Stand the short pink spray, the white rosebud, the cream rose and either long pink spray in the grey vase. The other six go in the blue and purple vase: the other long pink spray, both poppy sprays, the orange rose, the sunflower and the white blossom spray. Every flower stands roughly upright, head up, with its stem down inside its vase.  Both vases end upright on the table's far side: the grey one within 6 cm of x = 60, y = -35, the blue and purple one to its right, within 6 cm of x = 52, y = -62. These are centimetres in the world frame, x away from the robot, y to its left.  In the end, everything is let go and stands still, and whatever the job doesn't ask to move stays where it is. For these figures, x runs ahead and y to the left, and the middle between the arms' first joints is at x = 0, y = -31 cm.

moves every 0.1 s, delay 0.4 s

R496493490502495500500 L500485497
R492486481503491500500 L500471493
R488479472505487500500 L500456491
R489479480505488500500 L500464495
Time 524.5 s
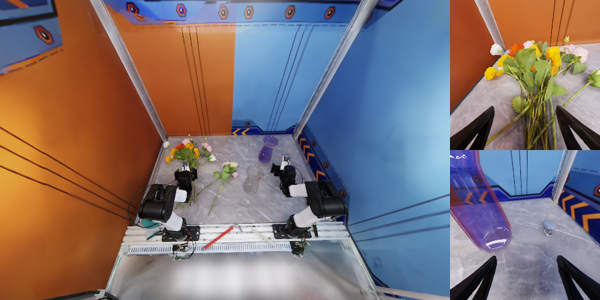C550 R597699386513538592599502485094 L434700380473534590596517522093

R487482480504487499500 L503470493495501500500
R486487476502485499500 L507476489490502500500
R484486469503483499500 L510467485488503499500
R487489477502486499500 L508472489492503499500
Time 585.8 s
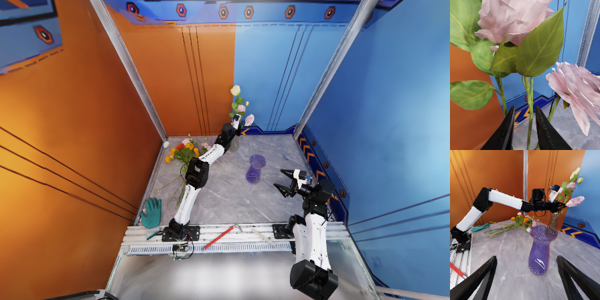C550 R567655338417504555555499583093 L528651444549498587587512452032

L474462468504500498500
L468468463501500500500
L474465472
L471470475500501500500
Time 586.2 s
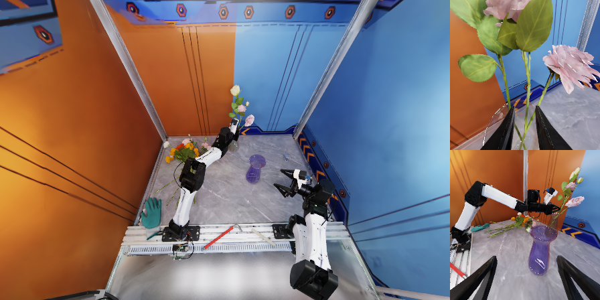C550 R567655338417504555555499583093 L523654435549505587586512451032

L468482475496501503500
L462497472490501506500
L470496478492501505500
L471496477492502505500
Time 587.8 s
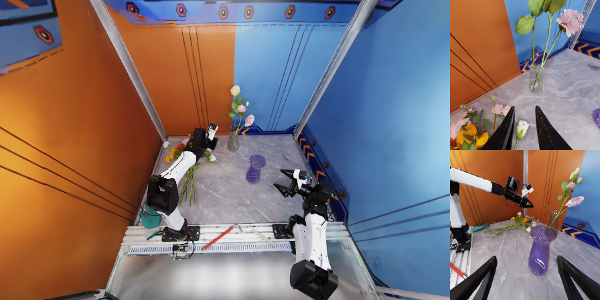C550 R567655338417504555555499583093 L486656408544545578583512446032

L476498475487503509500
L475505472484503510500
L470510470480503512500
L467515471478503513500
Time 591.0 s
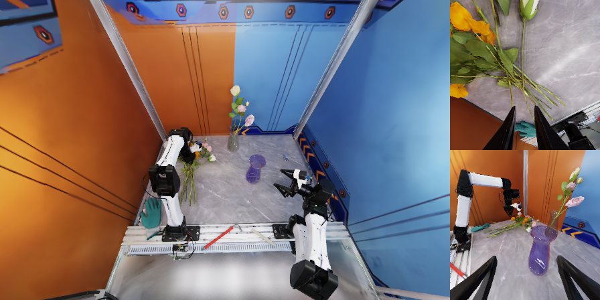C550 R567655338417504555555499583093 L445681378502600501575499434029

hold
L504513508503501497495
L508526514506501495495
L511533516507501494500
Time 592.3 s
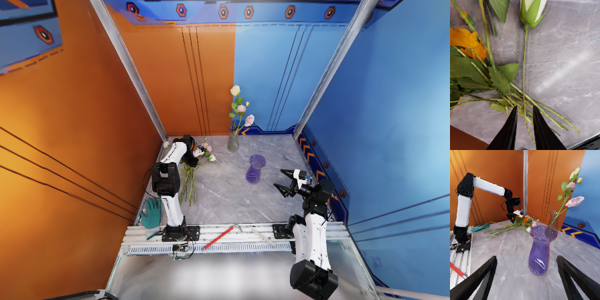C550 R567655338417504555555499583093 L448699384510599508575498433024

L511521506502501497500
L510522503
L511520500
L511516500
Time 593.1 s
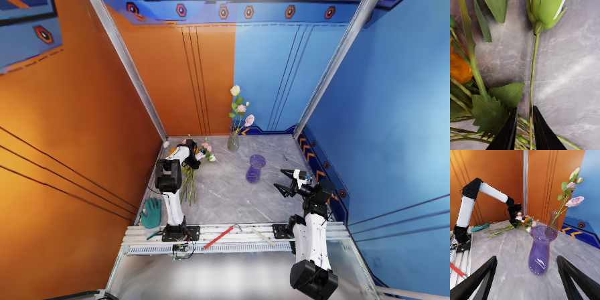C550 R567655338417504555555499583093 L449712388512599512575500433024

L508512497
L508509496
L507508495
L507508495
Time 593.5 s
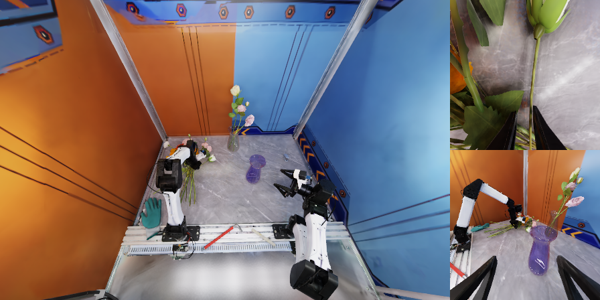C550 R567655338417504555555499583093 L450714389512598513574500433024

L507508495
L506506496
L504503498
L503501500
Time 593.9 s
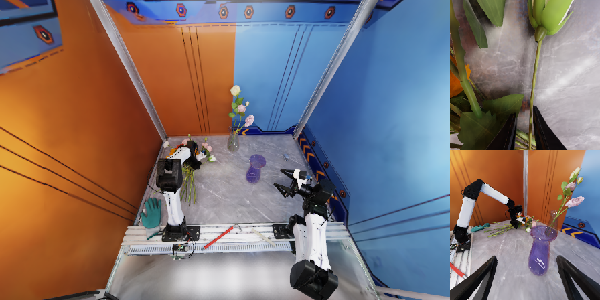C550 R567655338417504555555499583093 L450715390512598514574500433024

L502501500500500499476
L502501500500501499476
L502501499500501499492
L501501499
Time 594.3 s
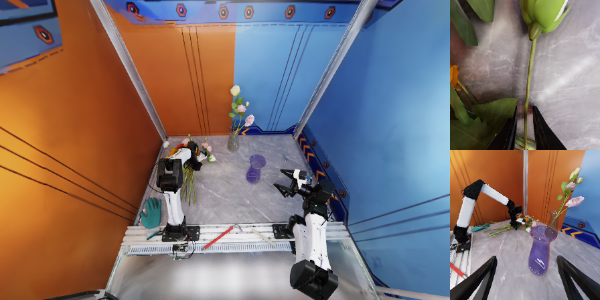C550 R567655338417504555555499583093 L451717389513598512574499433024

L501501498
L501501498
L501501499
L501501498
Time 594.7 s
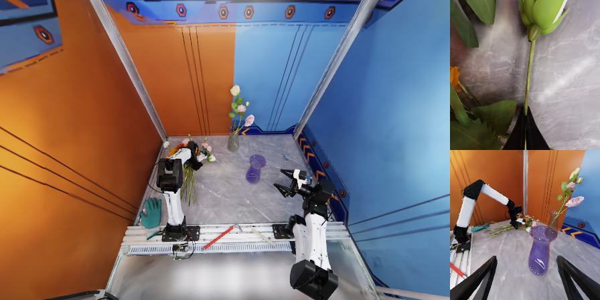C550 R567655338417504555555499583093 L451717389513598513574499433002

L501501498
L502501498
L501501498
L501501498
L501501498
L501501498
L508485515504501496499
L515470531508501492499
L520455547512501489499
L522444555515500487499
L521440552515500486499
L520442546514500486499
L518441541514500485499
L515438538515500483499
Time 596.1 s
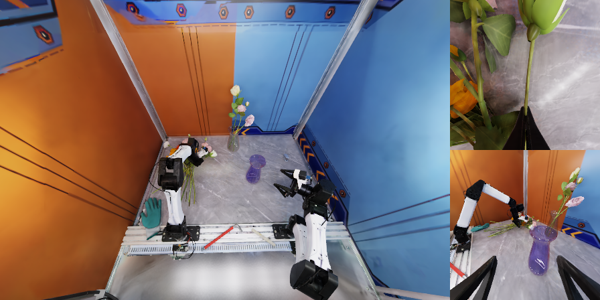C550 R567655338417504555555499583093 L455710398520596520574499432002

L513434534517500482499
L511431532518500481499
L504427529519500481499
L500420529521499481499
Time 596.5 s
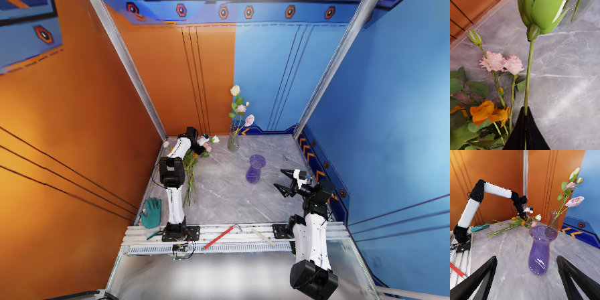C550 R567655338417504555555499583093 L461694414533588535574500432002

L495415520520500483499
L492413511519500485499
L489410499518500487499
L486409490516500488499
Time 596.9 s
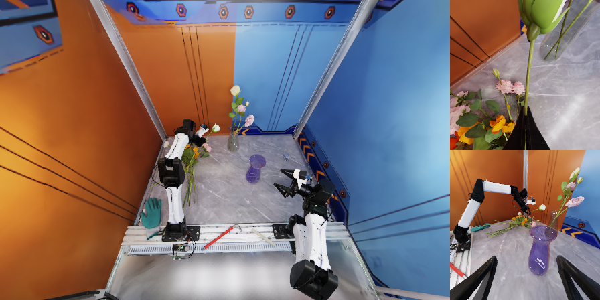C550 R567655338417504555555499583093 L466676423547575547573497432002

L489425488513500492499
L493414483517500492499
L497430484514500494499
L499421481517499493499
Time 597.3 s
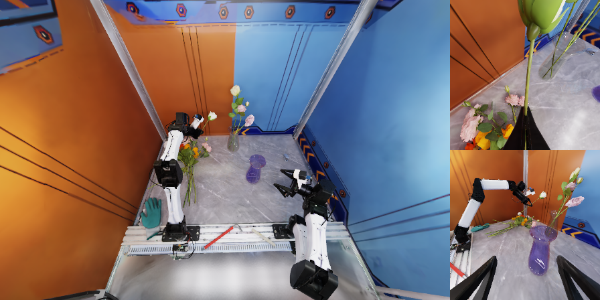C550 R567655338417504555555499583093 L464659427556561557574495433002

L504412481521498492499
L503423485520498494499
L508416482523497493499
L515414482525496492499
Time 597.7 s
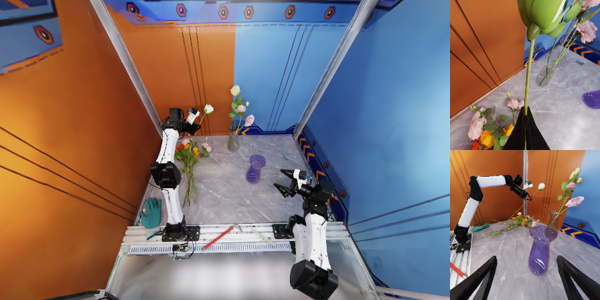C550 R567655338417504555555499583093 L462645425560552561574494433002

L511431486520496494499
L516422484523496493499
L516415484526494492499
L509428486522494494499
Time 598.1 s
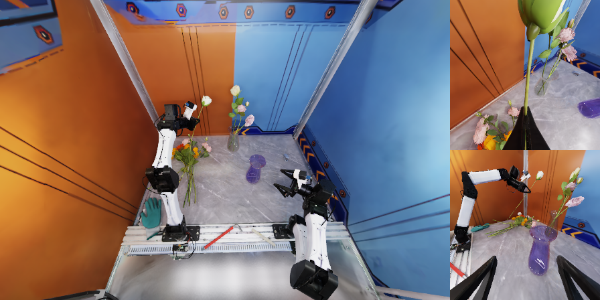C550 R567655338417504555555499583093 L464630422561541568575497434002

L510419482525493493499
L512412480527492492499
L507425483523492493499
L509419479525492492499
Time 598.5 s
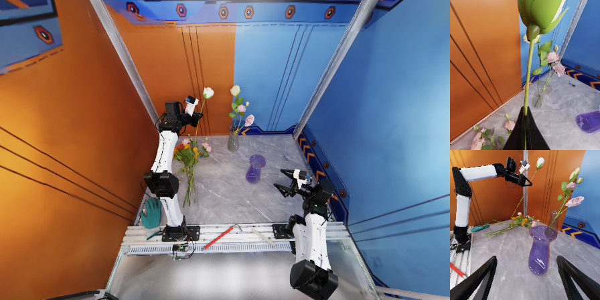C550 R567655338417504555555499583093 L471616419563527573576500435002

L510412477527491490499
L504423479523492492499
L505412475526491490499
L498423476523492492499
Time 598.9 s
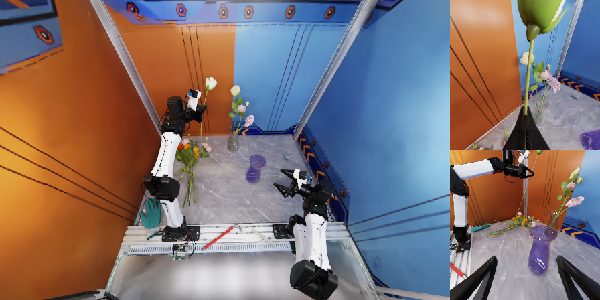C550 R567655338417504555555499583093 L478603417562513577578505437002

L506421480526491490499
L514424484528490489499
L524435493528490488499
L526452504527489488499
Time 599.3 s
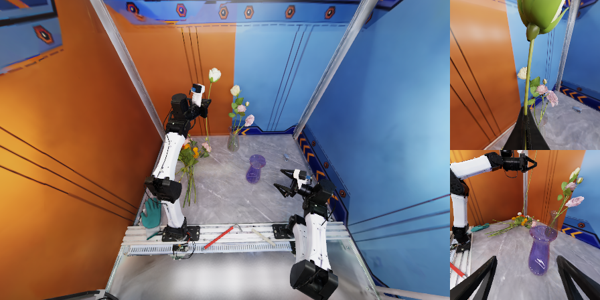C550 R567655338417504555555499583093 L484591415560499580580508440002

L519470513523488488499
L505476511517489491499
L498477508516489492499
L495473503515490492499
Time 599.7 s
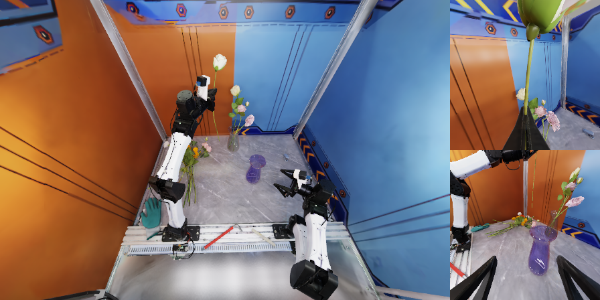C550 R567655338417504555555499583093 L495576413557479580582514445002

L498471499516491492499
L500473499515492493499
L500475497513493494499
L495474496512493494499
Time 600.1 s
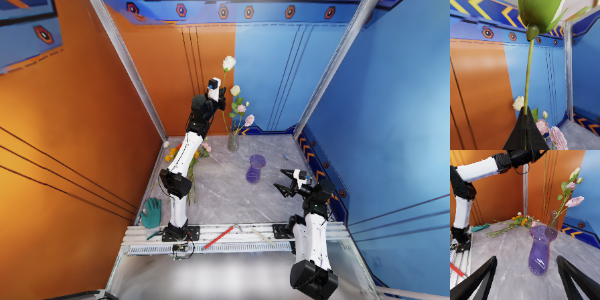C550 R567655338417504555555499583093 L503579420551469580586514450002

L492473495512493494499
L492472494512494495499
L493473494511494495499
L495476494510495495499
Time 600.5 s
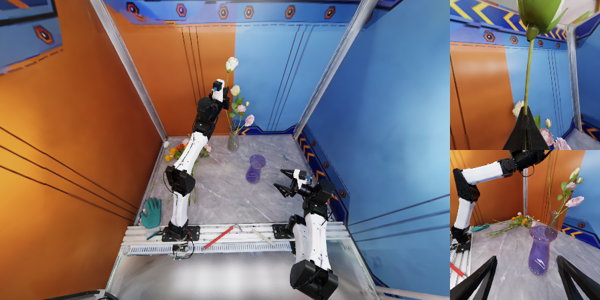C550 R567655338417504555555499583093 L507580423548463580588514454002

L493477493509495495499
L491477492508495496499
L489476492508495496499
L488475491508496496499
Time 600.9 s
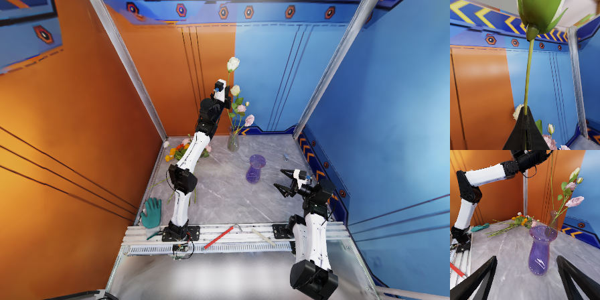C550 R567655338417504555555499583093 L508579425546459579589515456002

L488475491507496496499
L489477491507496497499
L490480492506497497499
L493487495504498498499
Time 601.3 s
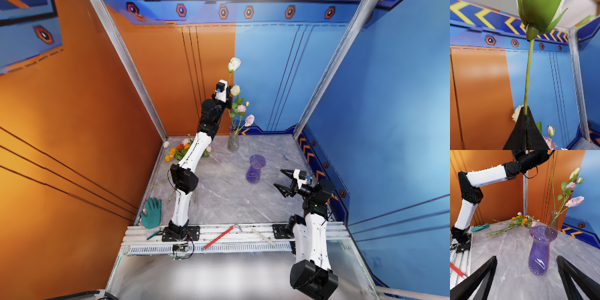C550 R567655338417504555555499583093 L509579425545457579589515457002

L496494497
L498497498
hold
hold
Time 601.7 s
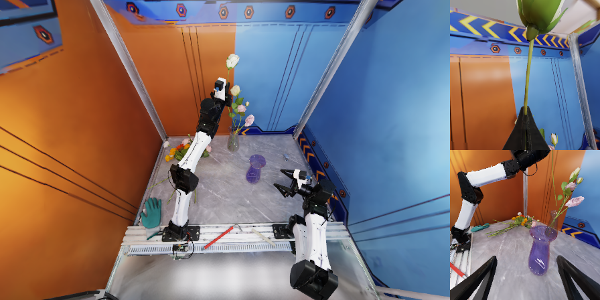C550 R567655338417504555555499583093 L508574423542452577591515460002

hold
L502510507497500501499
L504520515494500502499
L507530522491500503499
L509540529489501503499
L510548534487501504499
L510551536486501503499
L508551532487501503499
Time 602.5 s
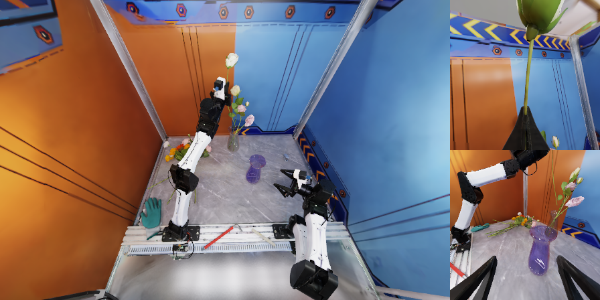C550 R567655338417504555555499583093 L507574424541452577591514461002

L507551528488501502499
L504541521491500501499
L505546520491500501499
L506550520491500501499
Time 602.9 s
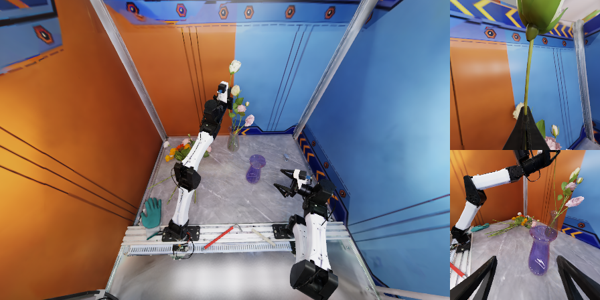C550 R567655338417504555555499583093 L511585431543460581590514459002

L506548519492500501499
L506547517493500500499
L507545516494500499499
L507544515494500499499
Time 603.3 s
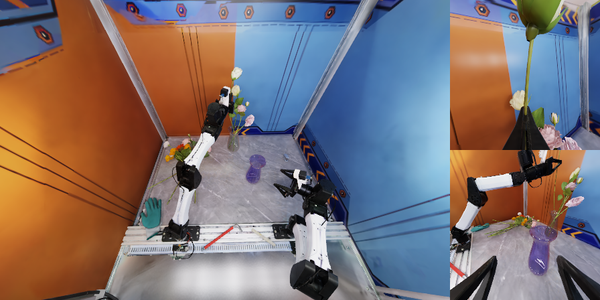C550 R567655338417504555555499583093 L513596436544468584590512458002

L509548516493500500499
L509549516493500500499
L509547516493501500499
L507538513494501500499
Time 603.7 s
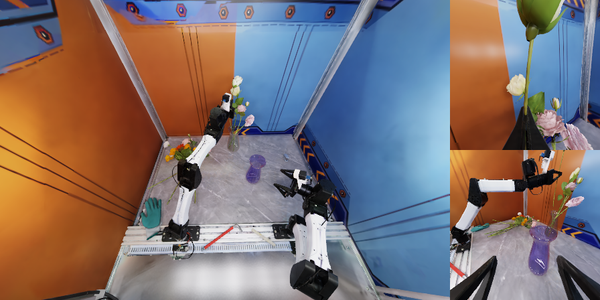C550 R567655338417504555555499583093 L514608440544474586590511458002

L507534511495501500499
L506531509495501500499
L506530508495500499499
L506532508495500500499
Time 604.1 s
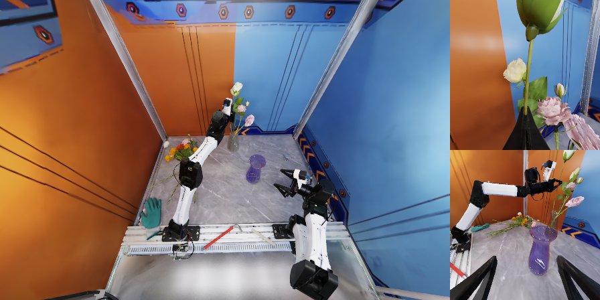C550 R567655338417504555555499583093 L515619443543479588590510458002

L507532508495500500499
L506531508495501500499
L505529508496501500499
L505527507496501500499
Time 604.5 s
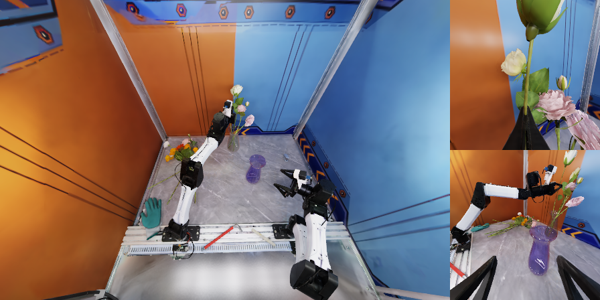C550 R567655338417504555555499583093 L516623445543481588590509458002

L505527507496501500499
L505525506496501500499
L504523505496501499499
L504521505497501499499
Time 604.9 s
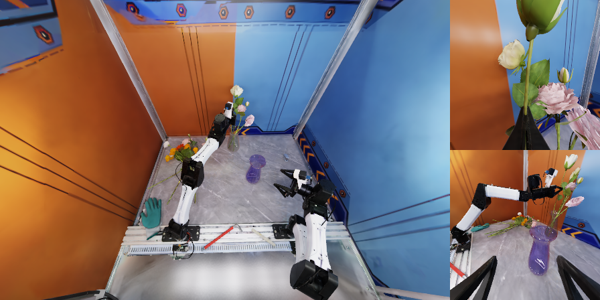C550 R567655338417504555555499583093 L517627446543483589590508457002

L504519504497501500499
L503519504
L503519504
L503518504
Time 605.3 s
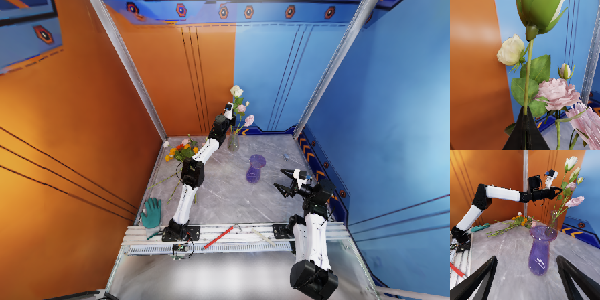C550 R567655338417504555555499583093 L517628446543484589590508457002

L503513503
L501505501
L500498499
L500495498
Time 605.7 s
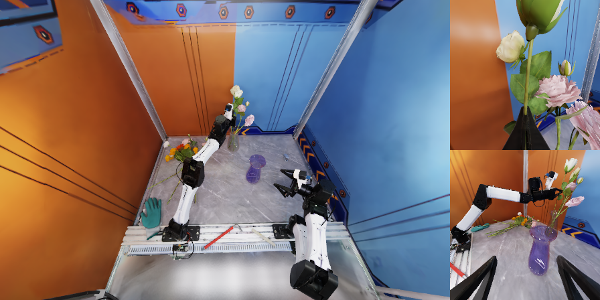C550 R567655338417504555555499583093 L517631447543485589590507457002

L500495498
L500495499
L500496499
L500495499
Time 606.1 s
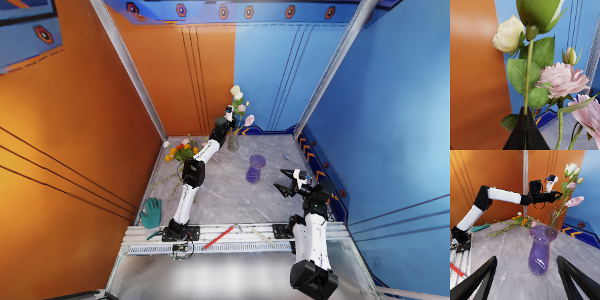C550 R567655338417504555555499583093 L518635448544487589590507457002

L500496499
L500496499
L500496499
L500496499
L500496499
L500496499
L500496499
L500496499
L500496499
L499496499
L499496499
L499497499501500499540
L499496499501500499540
L499496499501500499529
L499498499500500500505
L499498499
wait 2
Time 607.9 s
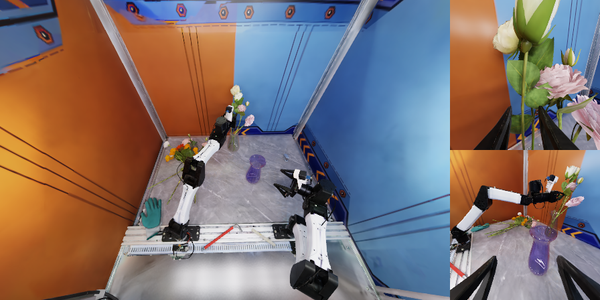C550 R567655338417504555555499583093 L518634448544487589590507457041

hold
L494494487
L487489474
L481483463
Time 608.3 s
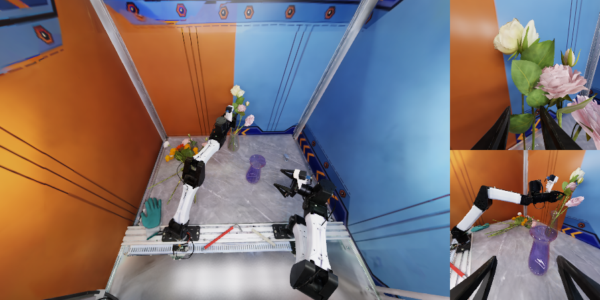C550 R567655338417504555555499583093 L518634448544486589590507457044

L484474468504500498500
L482474469503499498500
L479485469500499499500
L475501467495499501500
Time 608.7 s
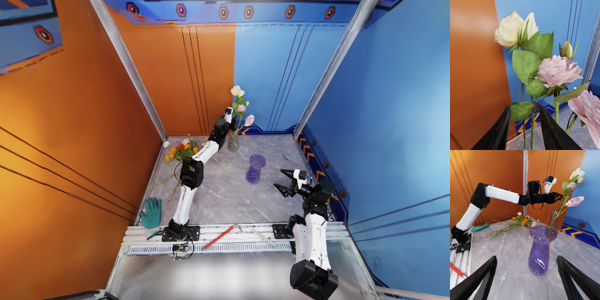C550 R567655338417504555555499583093 L516637443544491589590506457044

L481503476495499501500
L477506479493498501500
L471513480490497503500
L464525477485497505500
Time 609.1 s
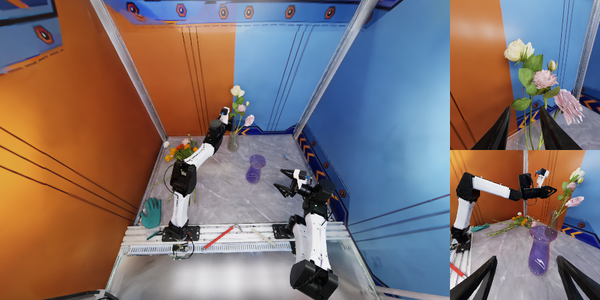C550 R567655338417504555555499583093 L510629432544489589590506457044

L470522484487497504500
L470522483487497504500
L471527481485498504500
L467535477481498505500
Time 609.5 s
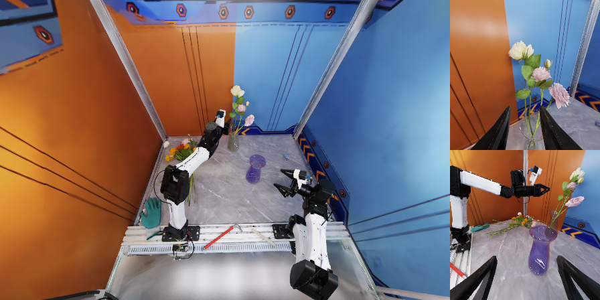C550 R567655338417504555555499583093 L504628422543494590590505457044

L472529483484498504500
L472528482484498505500
L472533480482498505500
L467540476479497506500
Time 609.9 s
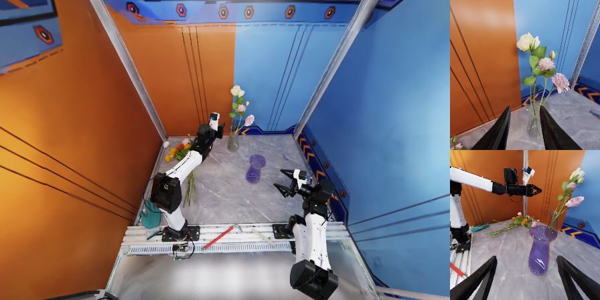C550 R567655338417504555555499583093 L495630415541504591591503459044

L474534482483497505500
L474534481482497505500
L473537480479498506500
L471540478478497506500
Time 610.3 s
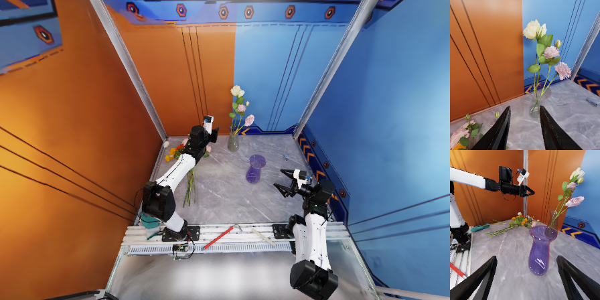C550 R567655338417504555555499583093 L486633408539516591592501460044

L468541475476497507500
L469542472475497507500
L474539476477498507500
L473538475476498507494
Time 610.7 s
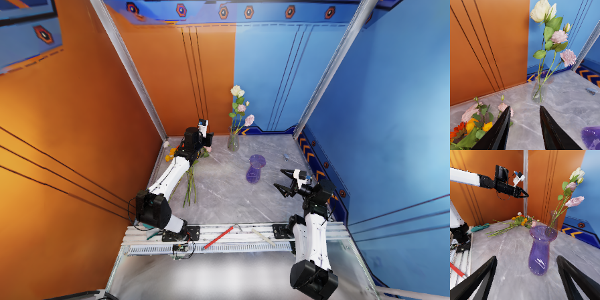C550 R567655338417504555555499583093 L478638402535530589593499463044

L472535474475498508494
L476525478480498506500
L475526477479498507500
L474531474477498507500
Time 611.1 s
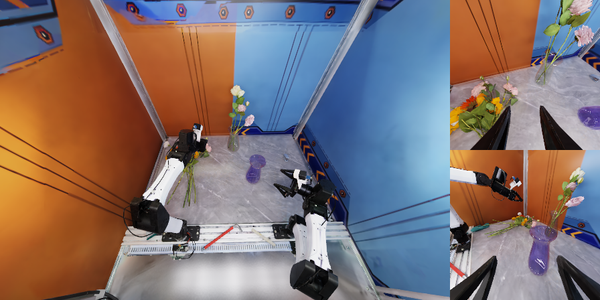C550 R567655338417504555555499583093 L469647395530549582594496467044

L479526479480498506500
L477530478478498507495
L475535476475498507495
L469541473471497508495
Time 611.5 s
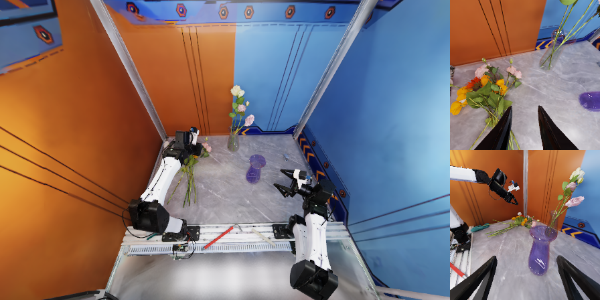C550 R567655338417504555555499583093 L462653388525565572596495471039

L467544470468496509500
L467544467467497509500
L467543466467497510500
L475533472475498508500
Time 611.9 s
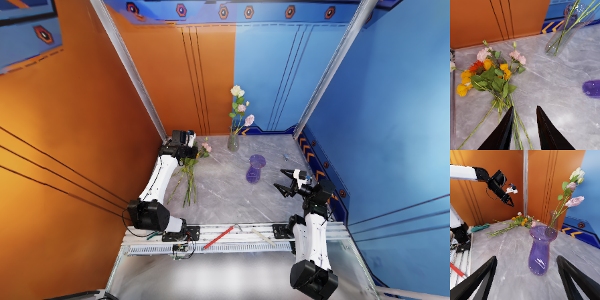C550 R567655338417504555555499583093 L455658382520577560597495475035

L476529473476498507495
L478525474478499507495
L476525476478498507500
L482522480482499506500
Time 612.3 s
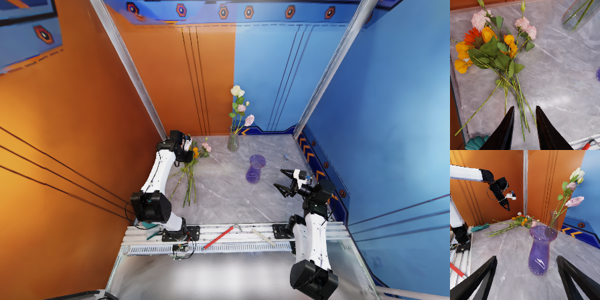C550 R567655338417504555555499583093 L447668375513591539598495480033

L484519481483499505500
L485517483484499504500
L485516484485499504500
L486516485486499504500
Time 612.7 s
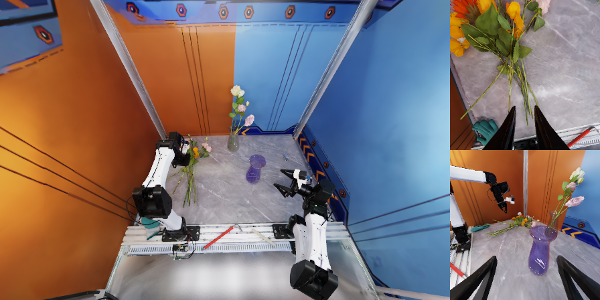C550 R567655338417504555555499583093 L442673370508597524598497483029

L488515485486499504500
L488514486487499503500
L487514486487499503500
L487513486487499503500
